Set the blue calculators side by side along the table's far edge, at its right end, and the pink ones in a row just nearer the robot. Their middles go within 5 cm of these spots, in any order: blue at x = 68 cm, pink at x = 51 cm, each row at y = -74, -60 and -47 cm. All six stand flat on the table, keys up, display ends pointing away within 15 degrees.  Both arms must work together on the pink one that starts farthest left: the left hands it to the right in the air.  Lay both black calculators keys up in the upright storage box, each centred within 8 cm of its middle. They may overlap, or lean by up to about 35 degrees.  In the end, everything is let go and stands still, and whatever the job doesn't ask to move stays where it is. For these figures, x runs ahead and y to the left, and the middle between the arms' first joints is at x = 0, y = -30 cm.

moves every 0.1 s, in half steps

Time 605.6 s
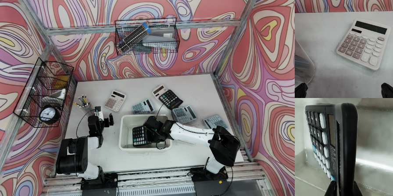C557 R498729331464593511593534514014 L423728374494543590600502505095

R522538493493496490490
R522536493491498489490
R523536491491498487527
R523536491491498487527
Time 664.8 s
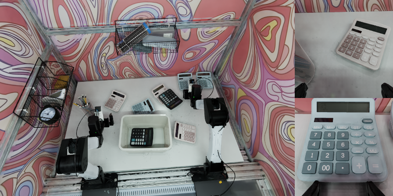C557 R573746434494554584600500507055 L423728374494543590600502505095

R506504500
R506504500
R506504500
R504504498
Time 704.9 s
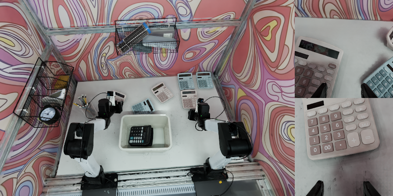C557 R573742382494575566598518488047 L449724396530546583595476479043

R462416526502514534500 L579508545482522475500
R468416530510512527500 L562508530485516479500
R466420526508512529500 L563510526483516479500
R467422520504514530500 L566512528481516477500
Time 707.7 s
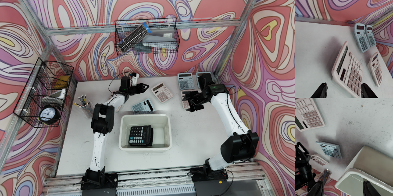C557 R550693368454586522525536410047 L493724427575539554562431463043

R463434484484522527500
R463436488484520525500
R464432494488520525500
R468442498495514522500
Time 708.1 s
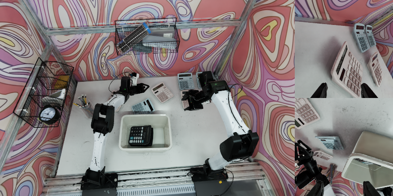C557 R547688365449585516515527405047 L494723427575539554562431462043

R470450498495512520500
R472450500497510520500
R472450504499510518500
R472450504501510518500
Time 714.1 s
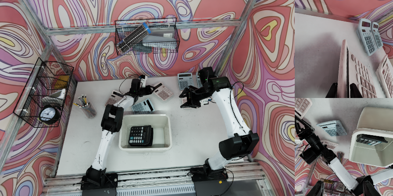C557 R541678364439578514500518402047 L508735432574540554563432463015

L504462506508502496490
L504466506510502497490
L504466506510502495490
L504468506510502495490
L504468506510502495490
L504470506510502497490
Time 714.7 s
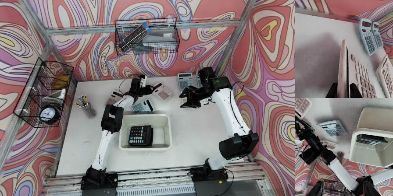C557 R541678364439578514500518402047 L507735432574540554564432464015

L504470506510502497490
L504472506508502496490
L504478504506502496490
L502486504
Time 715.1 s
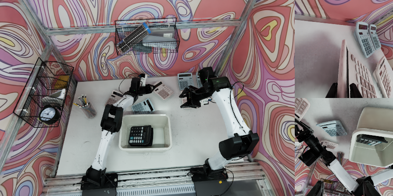C557 R541678364439578514500518402047 L508732432574538555563433462015

L502492502
hold
hold
L500506498
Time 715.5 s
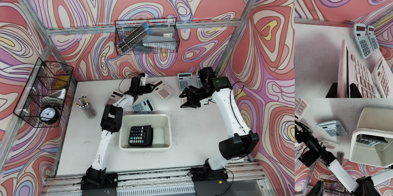C557 R541678364439578514500518402047 L508730433575537555562433460015

L500506498
L500506500
L500506500
L505488480510512505490
L510474461517524511490
L518460443527532516490
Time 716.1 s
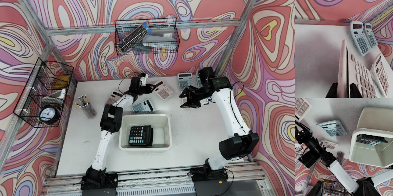C557 R541678364439578514500518402047 L509728430577536552561436454015

L520452433533538518490
L524458429535540520490
L529470424535540522490
L529486422533540522490
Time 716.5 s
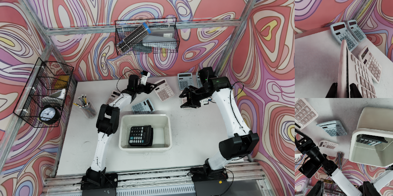C557 R541678364439578514500518402047 L510716423583531546556453432015

L531496416529540524490
L535498414529540524490
L535498412531540524490
L534496410533540522490
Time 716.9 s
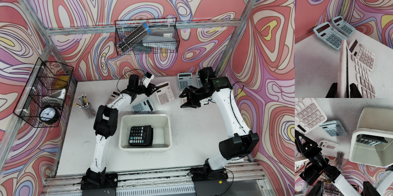C557 R541678364439578514500518402047 L513710414587531537546473415015

L529496412533538522490
L527496412533538522490
L527498412533538522490
L525498411533538520490
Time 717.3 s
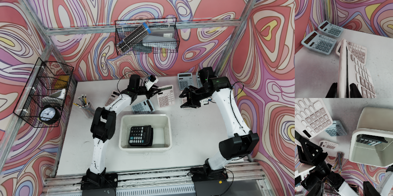C557 R541678364439578514500518402047 L517703404590531529532496405015

L526502409533536520490
L524504409533536518490
L522504407533536518490
L520500407533536516490
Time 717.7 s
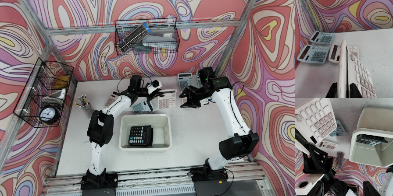C557 R541678364439578514500518402047 L520696393592531522517520403015

L518498407533536514490
L514512429521526511490
L511526451507518510490
L506542468495510510490
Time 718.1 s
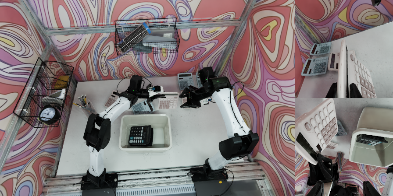C557 R541678364439578514500518402047 L521690386594530518506537407015

L503550476487506509490
L503548478485506509490
L505548478486504507490
L505542480486504507490
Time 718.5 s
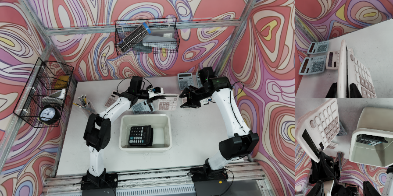C557 R541678364439578514500518402047 L521693384593532516504536407015

L505534484490504505490
L504518492494502502490
L502510500
L500510502
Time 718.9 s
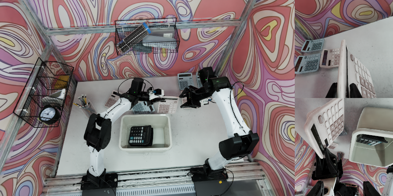C557 R541678364439578514500518402047 L521696382593534514502533406015

L502506504
L502506504
L502506504
L500506504
L500506504
L500506504
L500504502
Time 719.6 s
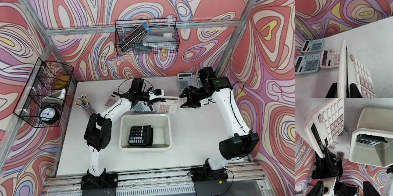C557 R541678364439578514500518402047 L522696383593534513502533406015

hold
hold
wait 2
R497510518
R494520536502500500500
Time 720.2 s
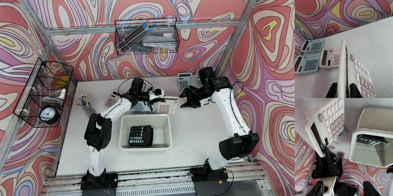C557 R541678364439578515500518402047 L522696383593534514502532405015

R489530551
R486540563
R484544567504500500500
R484542567
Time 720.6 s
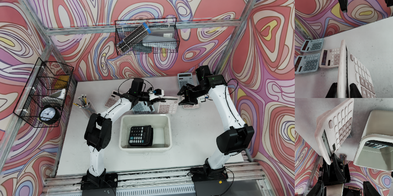C557 R540683372439578515500519402047 L522696383593534513502532405015

R480542563506500500500
R478546561506500500500
R473548554
R469548546
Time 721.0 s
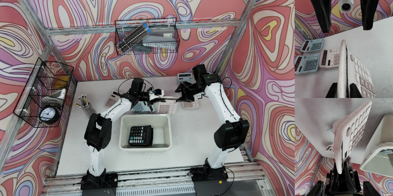C557 R537687380439577518500523403047 L522696383593534513502532405015

R474544530
R475546522
R477548515
R477544511
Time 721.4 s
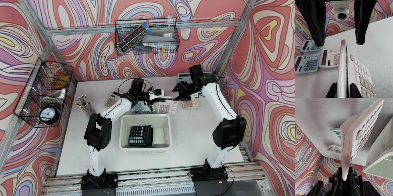C557 R534690382439577519501525403047 L522696383593534513502532405015

R479546511494502498500
R481542511494502498500
R481544511494502498500
R484542507494502500500
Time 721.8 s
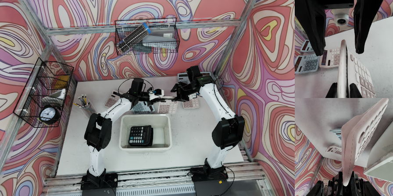C557 R532693383439577520501526403047 L522696383593534513502532405015

R484542507492502500500
R484542507492502500500
R484540507494502500500
R486538505494502498500
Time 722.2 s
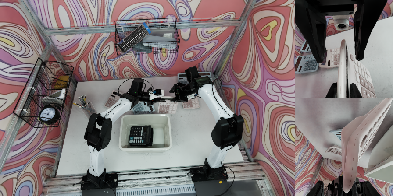C557 R531695384439577520501525403047 L522696383593534513502532405015

R490534503492502498500
R492528504492502498500
R492528502492502500500
R492526502494502500500
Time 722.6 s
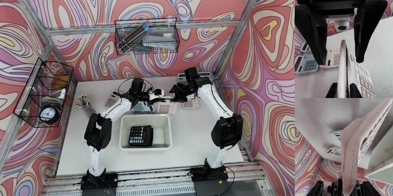C557 R531696384439577520500525403047 L522696383593534513502532405015

R492524502494502500500
R494524500494500500460
R496518500494500500460
R500510500498500500473
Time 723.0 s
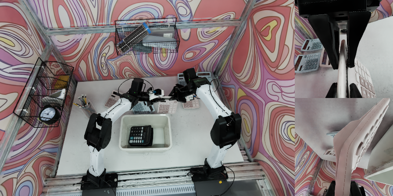C557 R530698384439577518500522403012 L521697383593534514503532405015

R502504502500500500488
R502504502500500500488
R502502502500500498488 L502496498
R502502502
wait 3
L502496500
L502496500
L502496500
L502496500
L502496500
L502496500
L502496500
L502496500
L502496500
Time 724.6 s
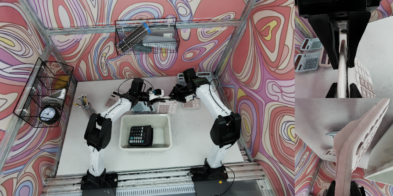C557 R530699384439578517500522402012 L521697383593535514503531405015

L502496500
L502496500
L502496500
L502496500
L502496500
L502496500
L502496500
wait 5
L500496498500500500522
L500498498500500500522
L500498500500500500518
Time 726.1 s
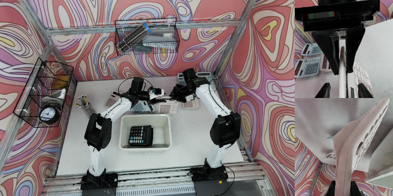C557 R531700385442580518500522402012 L523694382594531511500534406035

R492492496500498506490 L494518504496494506500
R490488493502498508490 L490526505494492508500
R490488493502498508490 L490526505494492508500
R492488494500498508490 L462516502494492508500
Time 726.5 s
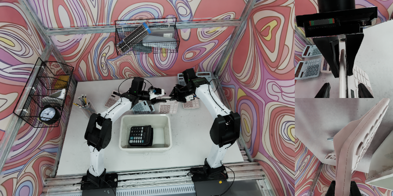C557 R531701385442580518500522402012 L523694382594531511500534406035

R492488494500498508490 L436506496494494508500
R494488494500498506490 L415494487496492508500
R496490496 L401472484500490508500
R500490496 L401464474500490506500
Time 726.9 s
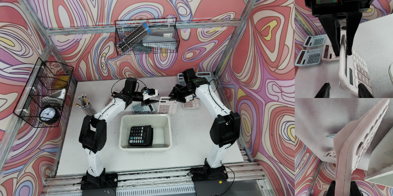C557 R530700385440578517500521402012 L513695382592535515504532405035

R523500491494508498490 L408474464499486512500
R547508485484514493490 L410494456497480518500
R557514481480518493490 L420506459495476520500
R576522477473524488490 L418510465497470524500
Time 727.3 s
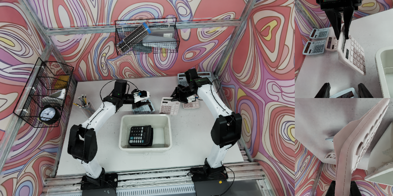C557 R534700383441579516496517402012 L499690375588541524510534407035

R586530471467526486490 L414512469496464526500
R576528471469522486490 L423514477497468524500
R580532467467524486490 L419512477499466524500
R584536463465524484490 L415514477501464524500
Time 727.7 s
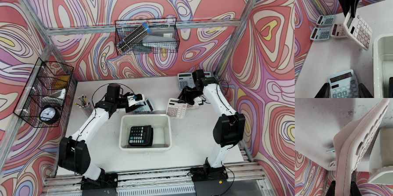C557 R545703381445583513485505401012 L488689371579549538520537409035

R578536463467522484490 L421520477499466522500
R583538461465524484490 L419514477501464522500
R587540457461524484490 L417512479501462524500
R583538457463524484490 L419516479499464522500
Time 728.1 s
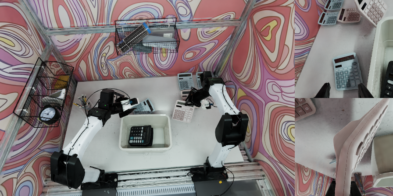C557 R554706379449585509475496403012 L479689367569554549529542414035

R587542455461524484490 L417514477501462522500
R587548453459524485490 L415516477501462520500
R585550451457522485490 L417518477499462520500
R587554449455524485490 L417514477499460518500
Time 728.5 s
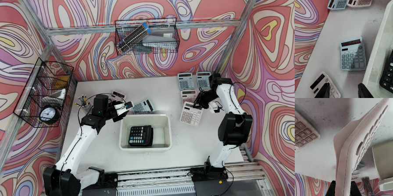C557 R568709375454589506461486409012 L467688362553558562538549422035

R587560447455522485490 L417514477501460518500
R588560445455522485490 L415516475499460516500
R586560445457520485490 L408516470501456518500
R579560447459518485490 L402514468503452518500
